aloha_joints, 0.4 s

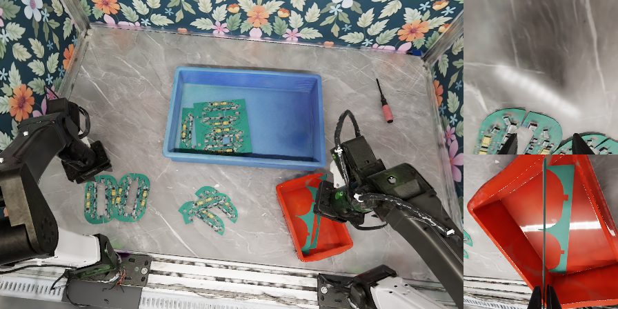R joints 27 67 53 -67 -12 38, 167 -183 124, 3 23 -97, -16 -96 -24, 2. L joints 20 89 50 -52 5 -17, 229 377 35, -1 -7 -100, 59 -80 5, 44. Camera -10 16 824, 38 2 -92, 10 -99 2
[0.352, 1.553, 0.872, -0.905, 0.080, -0.296, 0.47, 0.473, 1.166, 0.926, -1.171, -0.209, 0.656, 0.02]

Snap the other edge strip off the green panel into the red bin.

[0.367, 1.544, 0.887, -0.909, 0.034, -1.338, 0.46, 0.473, 1.166, 0.926, -1.171, -0.209, 0.656, 0.00]
